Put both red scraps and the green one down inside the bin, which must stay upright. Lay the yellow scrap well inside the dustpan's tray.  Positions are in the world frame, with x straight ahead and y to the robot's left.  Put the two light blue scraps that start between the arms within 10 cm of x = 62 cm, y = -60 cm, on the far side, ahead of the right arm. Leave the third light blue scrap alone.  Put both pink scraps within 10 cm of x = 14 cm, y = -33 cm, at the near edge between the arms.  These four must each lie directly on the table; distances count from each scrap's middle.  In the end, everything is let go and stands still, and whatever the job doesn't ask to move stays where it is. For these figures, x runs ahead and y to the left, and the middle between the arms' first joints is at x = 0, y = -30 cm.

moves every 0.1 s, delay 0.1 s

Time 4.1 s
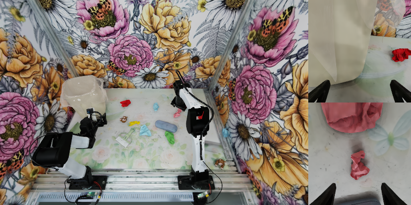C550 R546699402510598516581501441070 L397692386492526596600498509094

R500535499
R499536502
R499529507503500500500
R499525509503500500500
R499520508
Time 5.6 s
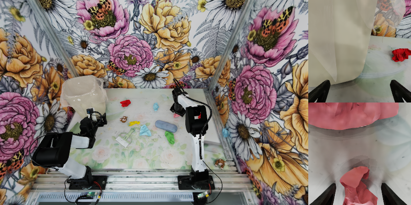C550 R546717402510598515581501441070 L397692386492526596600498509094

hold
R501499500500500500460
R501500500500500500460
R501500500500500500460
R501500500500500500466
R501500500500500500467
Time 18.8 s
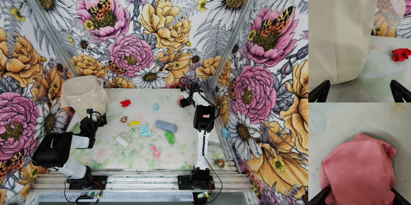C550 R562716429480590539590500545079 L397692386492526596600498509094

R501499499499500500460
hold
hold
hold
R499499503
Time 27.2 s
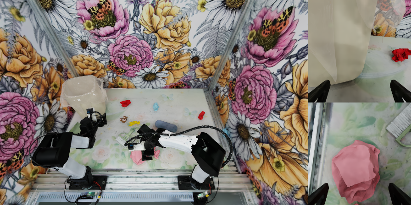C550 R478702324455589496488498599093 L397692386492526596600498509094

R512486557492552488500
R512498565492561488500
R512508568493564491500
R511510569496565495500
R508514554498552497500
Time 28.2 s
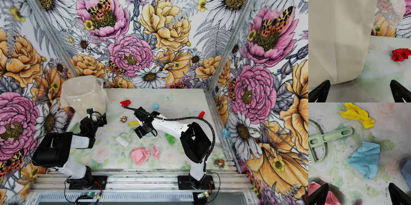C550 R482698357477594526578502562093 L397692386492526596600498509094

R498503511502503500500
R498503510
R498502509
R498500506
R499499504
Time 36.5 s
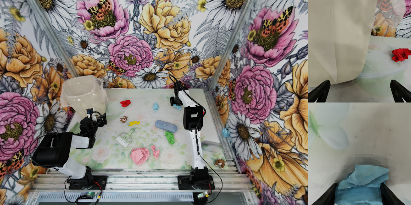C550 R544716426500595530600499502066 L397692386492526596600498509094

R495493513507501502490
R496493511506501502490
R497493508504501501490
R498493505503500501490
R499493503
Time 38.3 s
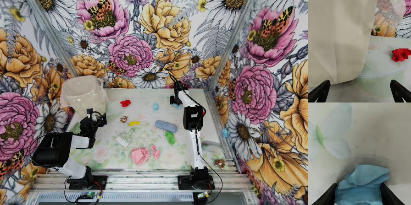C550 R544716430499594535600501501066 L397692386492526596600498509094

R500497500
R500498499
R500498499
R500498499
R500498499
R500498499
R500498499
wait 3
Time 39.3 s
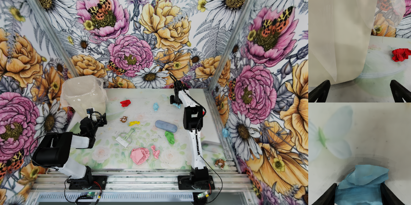C550 R544714430499593536600501501066 L397692386492526596600498509094

R500502499499500500529
R500502499500500500529
R500502500500500500525
hold
hold
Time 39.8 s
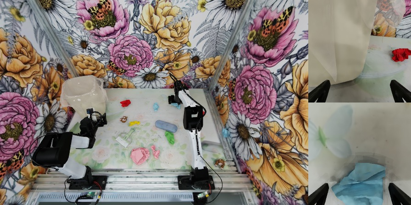C550 R544714430499593536600501501093 L397692386492526596600498509094

R500502500
R500502500
R500502500
hold
hold
hold
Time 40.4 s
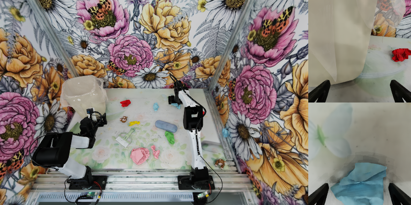C550 R544715429499594535600501501093 L397692386492526596600498509094

hold
hold
R500488498
R501477496
R506461489499502500500
R511447484498504500500
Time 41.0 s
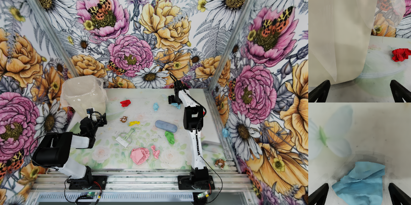C550 R544711429499594535600501501093 L397692386492526596600498509094

R529451474496509501500
R546462466494515502500
R565481455490521503500
R574496452488525503500
R574506451487526503500
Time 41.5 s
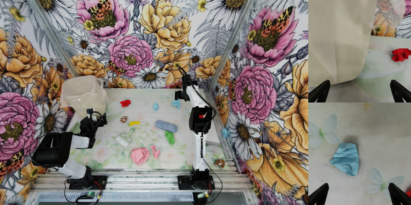C550 R558694420502594534599502488093 L397692386492526596600498509094

R569509453488526503500
R563510455489524502500
R561510458490524502500
R545514467492518501500
R530518476493513501500
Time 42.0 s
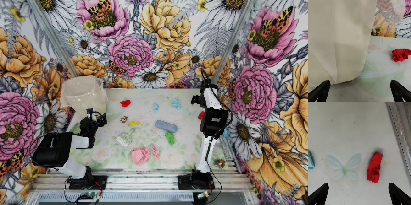C550 R585695403508597523590503457093 L397692386492526596600498509094

R513516485494507500500
R505510494496504500500
R503506498498503499500
R503506498498502499500
R503506498498502499500
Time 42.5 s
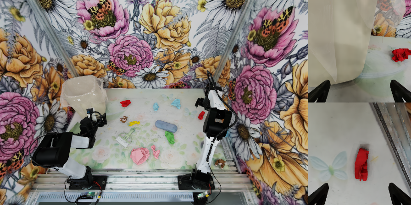C550 R591698399508598519587503451093 L397692386492526596600498509094

R503506496497502499500
R502506496497502499500
R501506496497501500500
R501506497
R500506497
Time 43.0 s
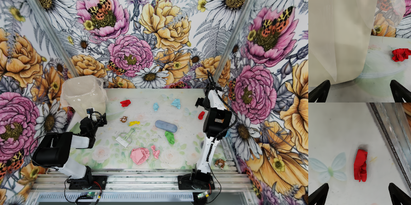C550 R591698399509598519586502449093 L397692386492526596600498509094

R499505497
R499505498
R500505499
R500505500
R500504501
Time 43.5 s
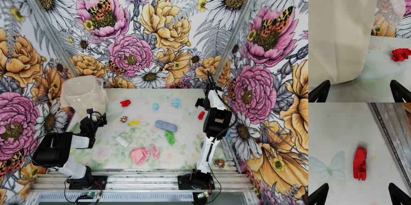C550 R591699398509598517586501449093 L397692386492526596600498509094

R500502501
hold
R500498502
R500497502
R500498502
R500498501
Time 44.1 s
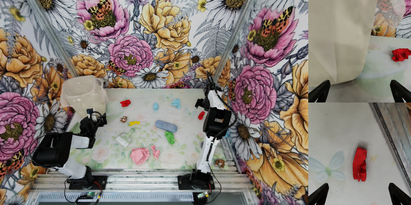C550 R591700398509598516586501449093 L397692386492526596600498509094

hold
hold
R499511501500500500463
R499523501500500500463
R500536502500500500481
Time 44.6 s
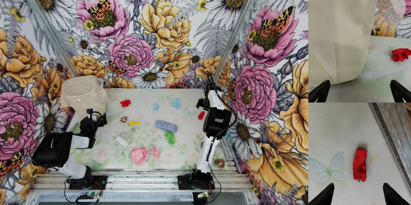C550 R591700398509598517586501449067 L397692386492526596600498509094

R501544501
R501540504
R502533506
R502523506503500499500
R502518505
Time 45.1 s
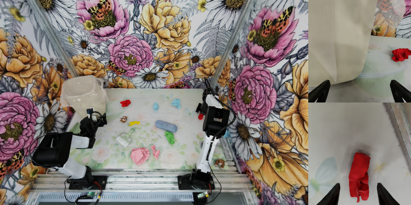C550 R591713398508599515586501449057 L397692386492526596600498509094

R501513503
R500510502
R500508500
R500508498
R500508498
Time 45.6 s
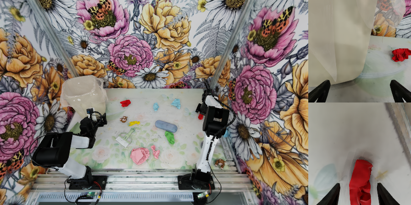C550 R591715399509598518586501449057 L397692386492526596600498509094

R500508497
R499507498
R500504499
R500502500
hold
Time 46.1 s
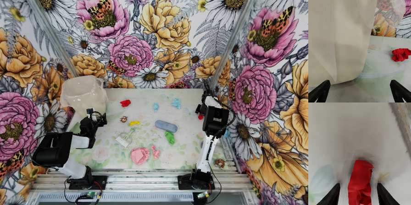C550 R591717399509598517586501449057 L397692386492526596600498509094

R500500500500500500460
R500500500500500500460
R500500499500500500463
R500500499500500500479
R500500499500500500480
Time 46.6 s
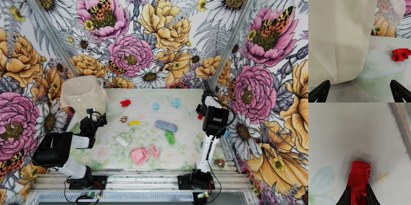C550 R591717399509598517586501449021 L397692386492526596600498509094

R500500499500500500480
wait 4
R498488498
R497475498
R480459496499496500490
R463443496499491500490
R439436500501485500490
R425435501503481500490
R418447497503479500490
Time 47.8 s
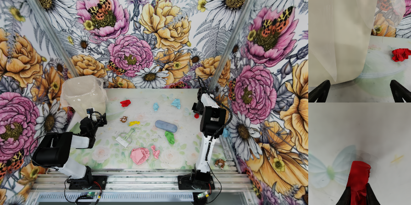C550 R578709398507599514591500458021 L397692386492526596600498509094

R417459494502478501490
R418468493501478501490
R418472494501478501490
R418472497503478501490
R417475498503478501490
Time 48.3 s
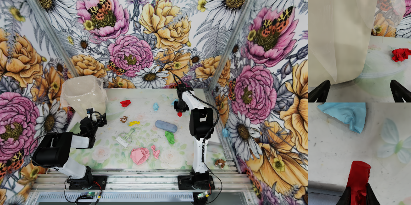C550 R543700396502599515599500489021 L397692386492526596600498509094

R417483498502478501490
R418493497500478501490
R422501495499479500490
R426503494499479500490
R439507496500483500490
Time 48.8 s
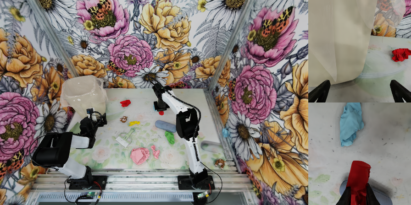C550 R507698396496598519598500520021 L397692386492526596600498509094

R450512499500486500490
R469519500499491500490
R481523503499494500490
R490522505500497501490
R492519507501498502490
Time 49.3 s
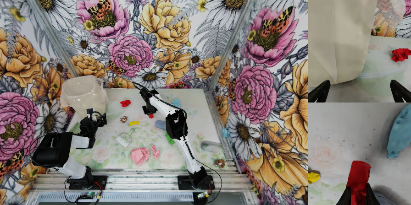C550 R490707395494598516594499535021 L397692386492526596600498509094

R493517506
R494516505
R495513504
R495510504
R495505504
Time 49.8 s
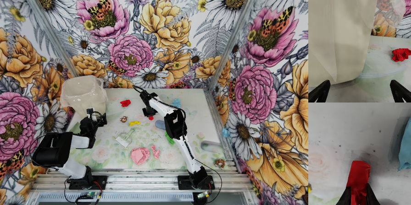C550 R490714396494598516594499535021 L397692386492526596600498509094

R495502504
R496501502
R497500502
R497500501
R497500501
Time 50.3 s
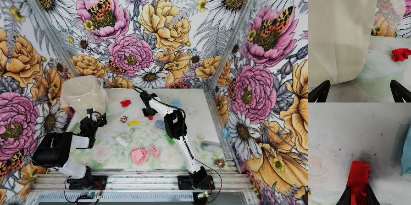C550 R489715397494598518594500535021 L397692386492526596600498509094

R497500501
R497498501
R498496502
R498494503
R499495502
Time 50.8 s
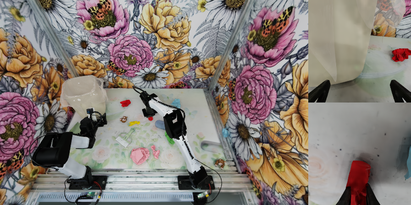C550 R489715397493598517593501536021 L397692386492526596600498509094

R500497500
hold
hold
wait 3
R501500499500500499536
R500500499500500499536
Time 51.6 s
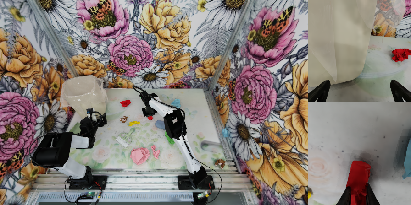C550 R488715397492598517593501536025 L397692386492526596600498509094

R501500500500500500528
hold
hold
hold
hold
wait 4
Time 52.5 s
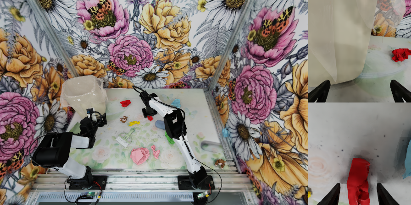C550 R489715397493598517593501536056 L397692386492526596600498509094

hold
R499498501
R499498501
R499498501
R499498501
R499498501
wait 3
R500487500
R500475499
R503457501502501500500
R506443502503502500500
R517449514507507501500
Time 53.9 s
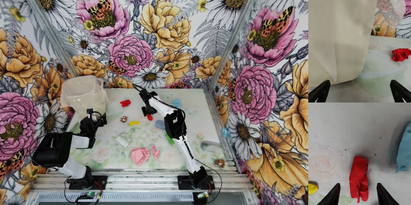C550 R488706399491598520593501536056 L397692386492526596600498509094

R527460525509511501500
R540477541513517502500
R545484556518521504500
R535492551518518504500
R520496541516513504500
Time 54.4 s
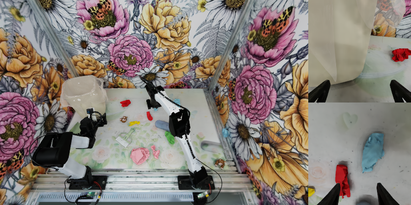C550 R499701409493595530597500523056 L397692386492526596600498509094

R505492527513507503500
R497487516510504503500
R497485511508502502500
R498485508507502502500
R499484506506502501500
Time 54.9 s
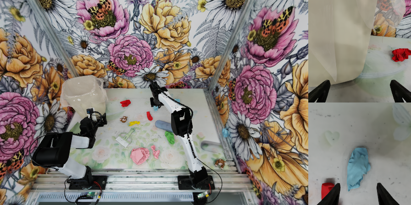C550 R503703416493592538599501516056 L397692386492526596600498509094

R499483506505502501500
R498484505505502501500
R498488504504501501500
R498491503
R499496502
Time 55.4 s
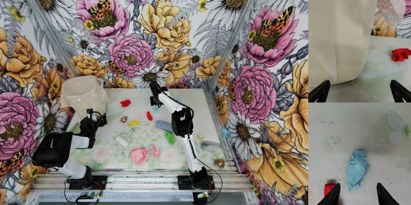C550 R502699418493590543599501514056 L397692386492526596600498509094

hold
R500503500
R500503500
R500503500
R500503500
R500503500
R500503500
R500503500
R500503500
R500503500
R500514503499500500517
R500525506499500500517
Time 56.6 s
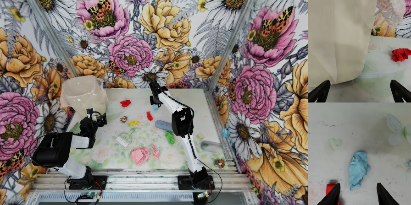C550 R502699418493590544599501514060 L397692386492526596600498509094

R500538507499500500509
R499552506
R500557502496499498500
R500554502496499498500
R501542501497499499500
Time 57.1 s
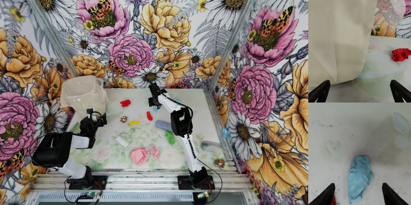C550 R501707420492589545599501514073 L397692386492526596600498509094

R501533501
R502526500
R502524498497500499500
R503524497496500498500
R504524495496500498500
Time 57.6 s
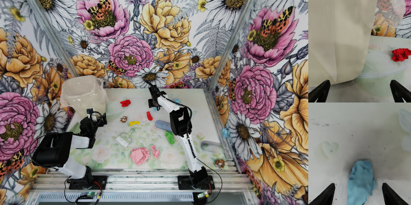C550 R501710422492588546599502514073 L397692386492526596600498509094

R504524495496499498500
R504523495496499498500
R503520495496500498500
R503515497497500499500
R502507498
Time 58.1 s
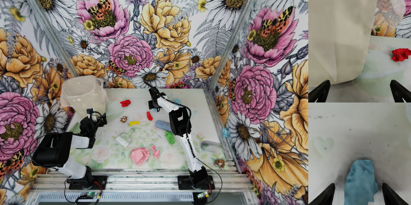C550 R501716421493590544599501514073 L397692386492526596600498509094

R502502499
R502502498
R502502498
R502502497
R502502497
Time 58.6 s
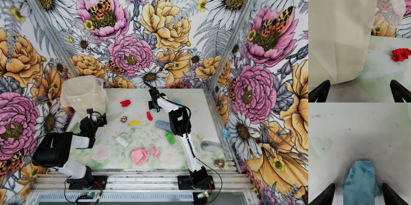C550 R501716421493589545599501514073 L397692386492526596600498509094

R502502497
R502502497
R503502497
R502502497
R503502497
R502502497498500499460
R502503497498500499460
R501503497498500499460
R499503496498499499465
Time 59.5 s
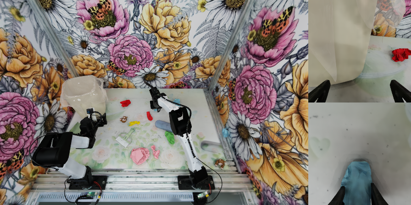C550 R502716421493589545599501514036 L397692386492526596600498509094

R499503497498499499465
R499503497498499499465
R499503497
R499503497
R499502498
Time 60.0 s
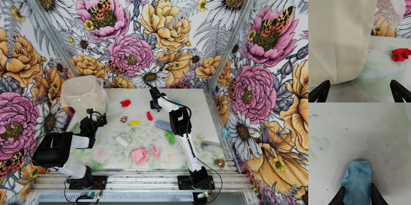C550 R502716421493590544599501514036 L397692386492526596600498509094

R498502499
R498502500
R498502500
R498502501
R499502501
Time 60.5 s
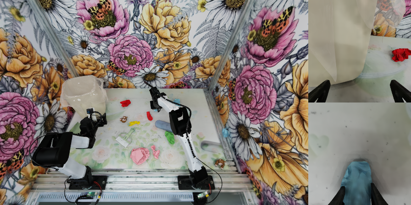C550 R502716421494590543599500514036 L397692386492526596600498509094

R499502501
R499502501
R499502501
R500502501
R500502501
R500490500
R501477498
R515461499501503500490
R527445501501504501490
R550438509503508501490
R570430517506511502490
R582428523509513503490
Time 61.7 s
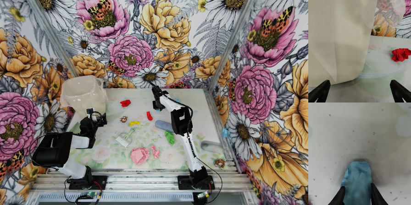C550 R511715418498594534599498511036 L397692386492526596600498509094

R584426525511513503490
R580431525513512503490
R576437525513511502490
R571445523513510502490
R568449525513510501490
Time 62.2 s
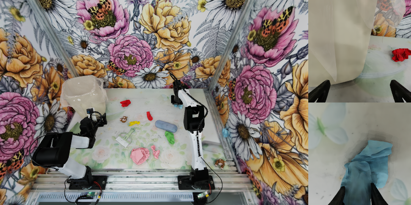C550 R547708424505594533600498491036 L397692386492526596600498509094

R555467523512507501490
R543486520510506501490
R525504516507503501490
R513511517508501500490
R503508517509500500490
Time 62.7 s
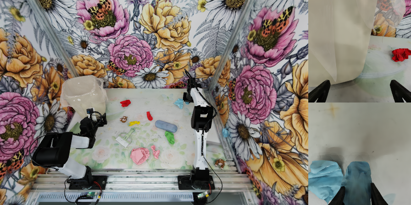C550 R569708428509593535598499480036 L397692386492526596600498509094

R501502519510500500490
R501493522512500500490
R501489522512500500490
R501488519511500500490
R501491515509500500490
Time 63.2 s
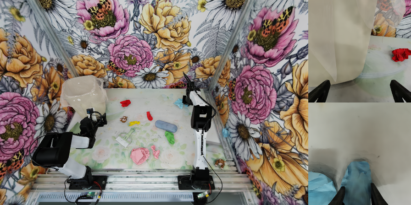C550 R569716429508593536598499481036 L397692386492526596600498509094

R500491512507500500490
R500491510506500500490
R500491508505500500490
R500491508505500500490
R500491508505500500490
R500491508505501500490
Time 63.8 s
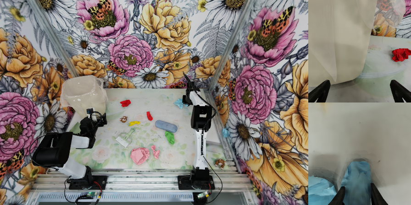C550 R569716431508592539598499481036 L397692386492526596600498509094

R500491507505501500490
R500492505504501500490
R501492503
R501492501
R501492500
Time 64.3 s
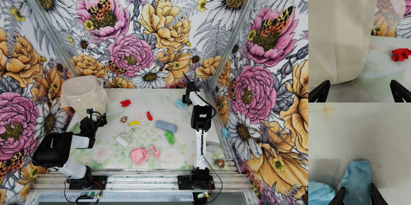C550 R569716433508590542598500481036 L397692386492526596600498509094

R500492499
R500492499
R500493499
R501493500
R500493500
R500493500
R500493500
R500493500
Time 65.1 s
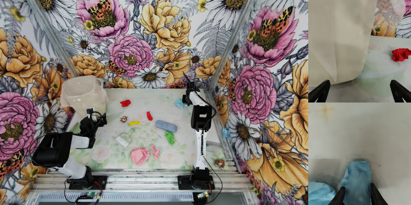C550 R569716432508590542598500480036 L397692386492526596600498509094

R500493501
R500493503
R500493504
R500493505502499500536
R500493505502499500536
